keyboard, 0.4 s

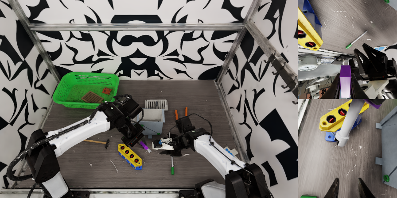R 70 792 307, -64 76 4, -12 -15 98, 27. L -17 720 301, 54 81 -23, 70 -28 66, 14. Camera 884, 1 79 62, 100 -1 0

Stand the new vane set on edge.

R> a20 f21 s1 k9 q4 j12 L> x14
